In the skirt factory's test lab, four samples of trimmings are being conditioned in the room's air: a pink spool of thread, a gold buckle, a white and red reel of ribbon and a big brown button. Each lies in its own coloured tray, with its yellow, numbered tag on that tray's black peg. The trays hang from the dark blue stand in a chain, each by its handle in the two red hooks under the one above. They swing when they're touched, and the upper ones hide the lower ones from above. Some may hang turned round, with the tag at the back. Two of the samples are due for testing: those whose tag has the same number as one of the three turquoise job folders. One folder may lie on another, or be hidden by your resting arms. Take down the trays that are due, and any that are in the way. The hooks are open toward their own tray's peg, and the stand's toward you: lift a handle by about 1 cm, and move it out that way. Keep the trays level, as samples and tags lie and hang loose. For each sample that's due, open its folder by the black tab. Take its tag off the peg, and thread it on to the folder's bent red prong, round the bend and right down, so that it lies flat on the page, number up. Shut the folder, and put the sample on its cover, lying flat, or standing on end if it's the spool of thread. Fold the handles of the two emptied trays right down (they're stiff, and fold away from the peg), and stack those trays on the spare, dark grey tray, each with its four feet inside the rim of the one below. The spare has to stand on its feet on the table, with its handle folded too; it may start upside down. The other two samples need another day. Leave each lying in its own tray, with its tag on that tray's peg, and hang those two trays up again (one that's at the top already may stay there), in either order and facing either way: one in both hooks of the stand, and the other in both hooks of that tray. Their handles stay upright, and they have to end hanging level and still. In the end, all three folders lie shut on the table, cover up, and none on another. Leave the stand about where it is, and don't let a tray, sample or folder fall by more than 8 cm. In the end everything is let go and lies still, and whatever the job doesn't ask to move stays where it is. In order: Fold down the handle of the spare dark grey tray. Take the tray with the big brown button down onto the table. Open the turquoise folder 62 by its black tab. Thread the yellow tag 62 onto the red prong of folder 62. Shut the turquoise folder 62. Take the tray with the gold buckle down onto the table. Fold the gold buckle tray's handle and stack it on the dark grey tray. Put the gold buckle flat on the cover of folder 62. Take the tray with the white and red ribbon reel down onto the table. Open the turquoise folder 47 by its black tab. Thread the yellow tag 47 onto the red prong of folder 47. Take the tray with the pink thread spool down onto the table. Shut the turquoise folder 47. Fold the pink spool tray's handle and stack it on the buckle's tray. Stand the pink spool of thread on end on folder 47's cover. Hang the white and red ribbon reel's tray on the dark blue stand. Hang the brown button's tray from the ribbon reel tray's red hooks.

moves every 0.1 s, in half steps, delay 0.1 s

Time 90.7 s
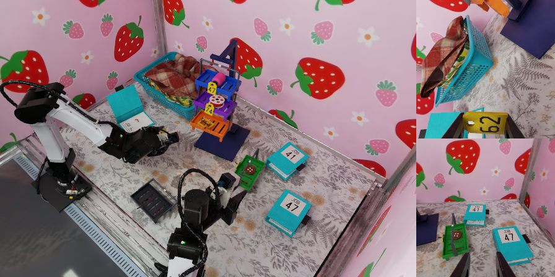C549 R519693377570516569570502429029 L452726454545540580531577444042

L427534530465494485500
L429534528465496485500
L432536528463496485500
L438536526467498487500
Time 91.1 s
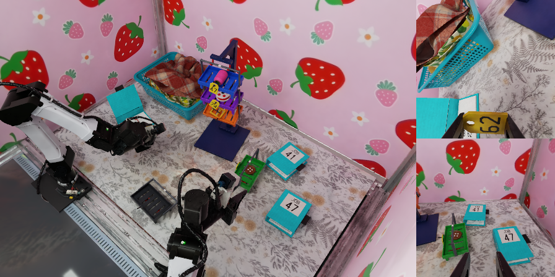C549 R519693377570516569570502429029 L440730460545549575540564434042

L439536527465498485500
L442540528463500485500
L449534524465500485500
L453534525464502484500
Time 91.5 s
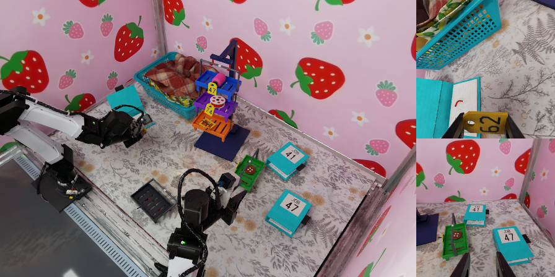C549 R519693377570516569570502429029 L430734467545556570548551428042

L455536524461504483500
L451540530459504483500
L457538527459508480500
L470536524459512480500
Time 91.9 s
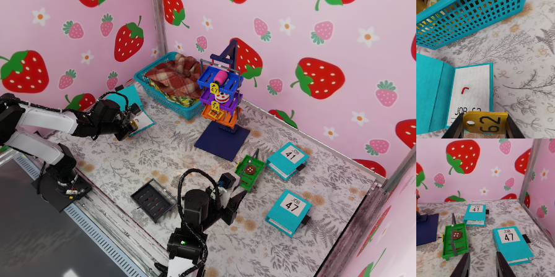C549 R519693377570516569570502429029 L420738476546563562558532425042

L481536517460512482500
L499524501470516484500
L511506506477516483500
L515496514483512483500
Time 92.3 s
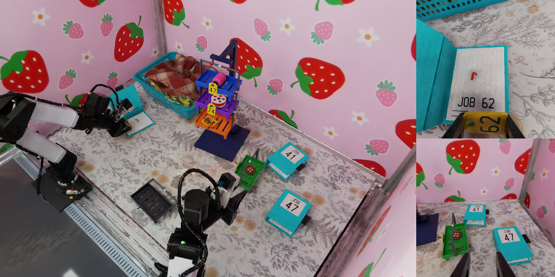C549 R519693377570516569570502429029 L413744480550571549561511422042

L510500520482508486500
L511500512488508489500
L517498507491508492500
L521498506495508494500
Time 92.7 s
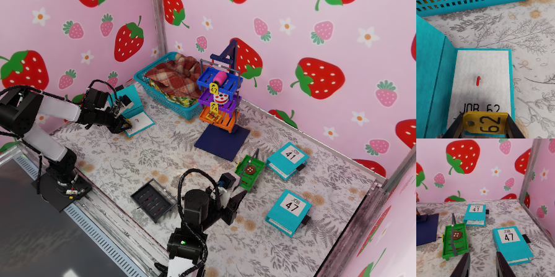C549 R519693377570516569570502429029 L413745483553572544562503421042

L522498510496506496500
L521498511498506494500
L522496515499504493500
L522492515500504494500
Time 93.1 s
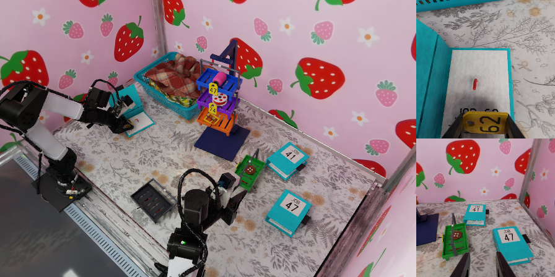C549 R519693377570516569570502429029 L415747484554573541560500420042

L519488515502504493500
L516486509502504493500
L514486507502504493500
L512488505
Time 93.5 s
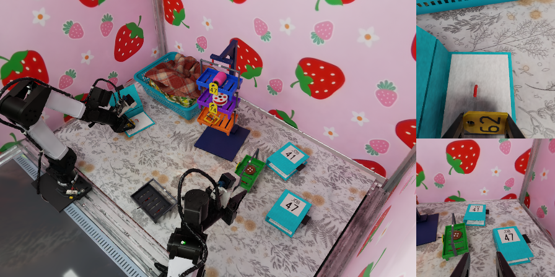C549 R519693377570516569570502429029 L416747485555573541560499420042

L511488504
L510488505
L510490505
L505494503
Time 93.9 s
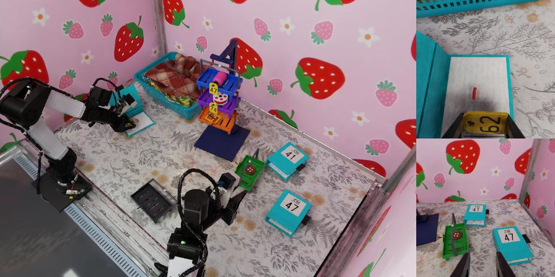C549 R519693377570516569570502429029 L417746486556572540559499419042

hold
hold
hold
hold
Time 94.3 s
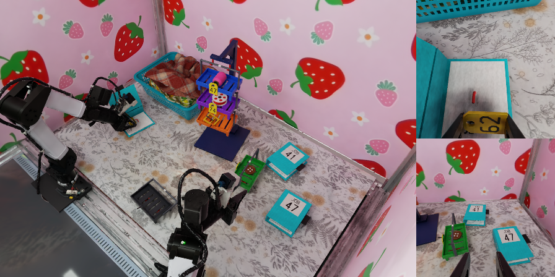C549 R519693377570516569570502429029 L417745486558571540558499419042

hold
hold
L503504503
L507506505
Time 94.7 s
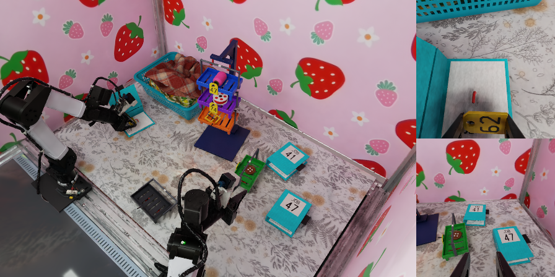C549 R519693377570516569570502429029 L417746486558571540559498419042

L512506508
L516502509
L515496511
L509494508
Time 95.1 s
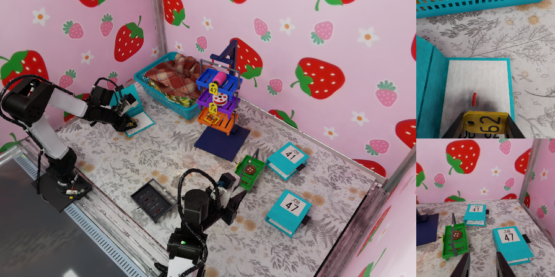C549 R519693377570516569570502429029 L418747487557572539559497419042

L507494505
L505496503
L504496502
L504496502
L504496502
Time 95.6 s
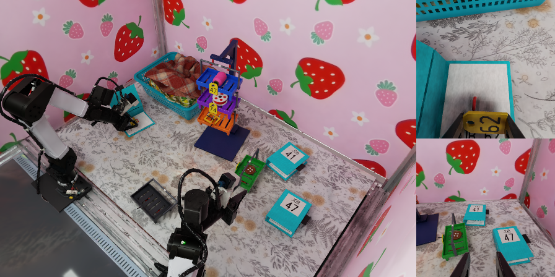C549 R519693377570516569570502429029 L419747487558571540559497419042

L503498503
hold
hold
hold
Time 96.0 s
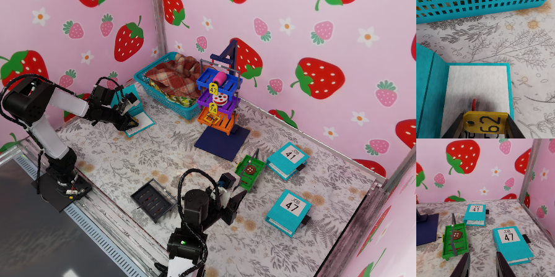C549 R519693377570516569570502429029 L419747487557571541559498419042

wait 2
L503502500
L505502503
L510504505
L511504506
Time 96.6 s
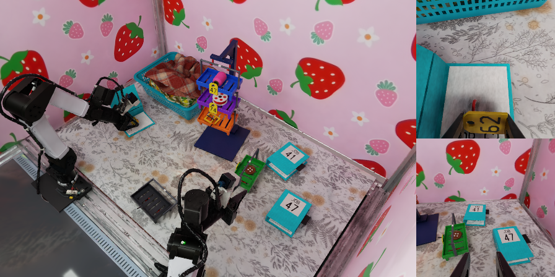C549 R519693377570516569570502429029 L420747488557571541559498419042

L511504506
L509504508
L509504510
L509504510
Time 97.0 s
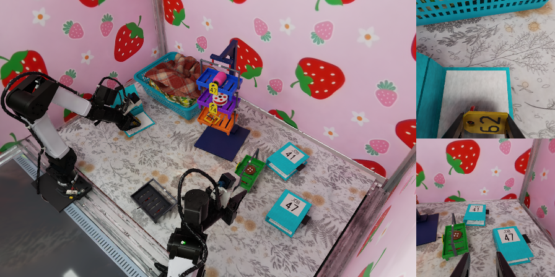C549 R519693377570516569570502429029 L421748489557572540559498419042

L508506509
L509506508
L508508506
L508508506
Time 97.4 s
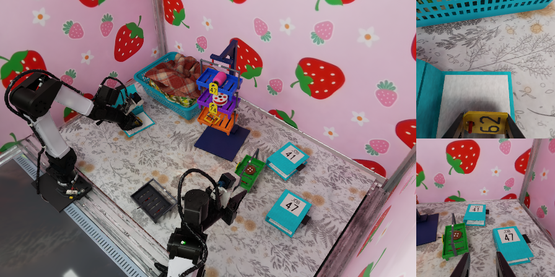C549 R519693377570516569570502429029 L423749490557572540559498419042

L504506504
L501502504
hold
hold
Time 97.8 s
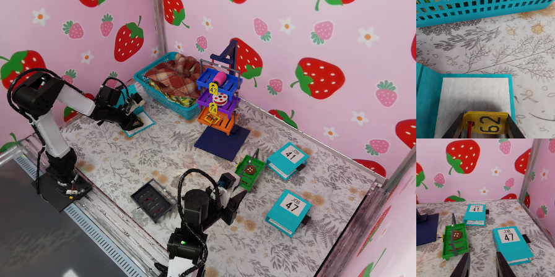C549 R519693377570516569570502429029 L423749490557571541559499419042

hold
L499502501500498500514
L499502501500498500512
L500502500500500500507
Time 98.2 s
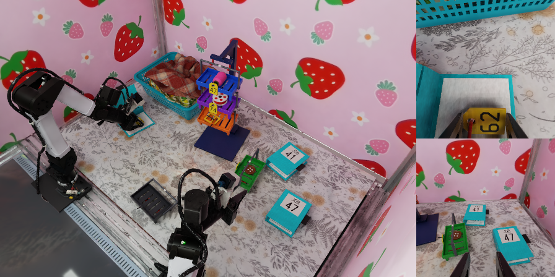C549 R519693377570516569570502429029 L423749490557571541559499420050

hold
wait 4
L488482489
L477462483
L466444474
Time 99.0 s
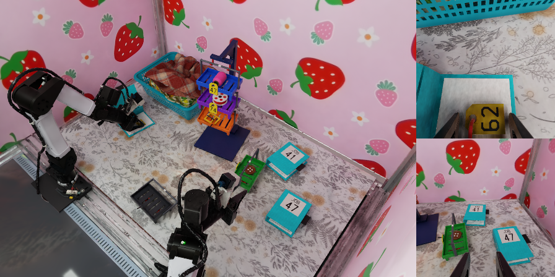C549 R519693377570516569570502429029 L423748490557571541560499420054

L461438465
L468468467494502505500
L478498469490504506500
L486518475488504508500
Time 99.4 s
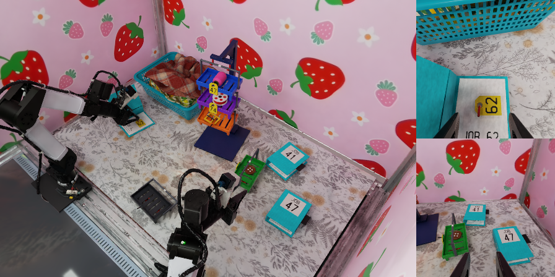C549 R519693377570516569570502429029 L420738488558569544560501420054

L490514482491504505500
L492508488494502502500
L494506490
L495504491
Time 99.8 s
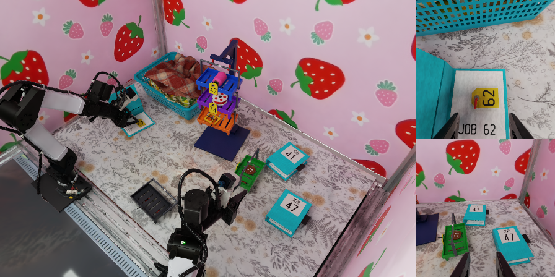C549 R519693377570516569570502429029 L419740487557571542560499420054

L496502496
L497500497
hold
hold
